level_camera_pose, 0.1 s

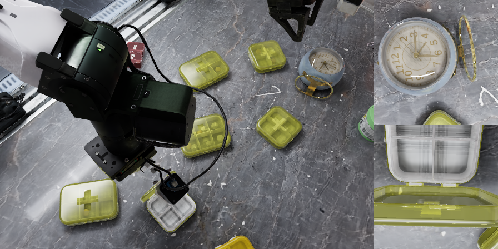R -84 496 183, 5 100 -6, -72 -1 -70, 5. L 220 448 439, 36 89 -28, -61 0 -79, 49. Camera 569, 0 89 46, 100 0 0
R479624296505600494428499430005 L555612360536589472439500421049

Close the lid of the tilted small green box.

R481622295509599490427500431005 L555612360536589472439500421050
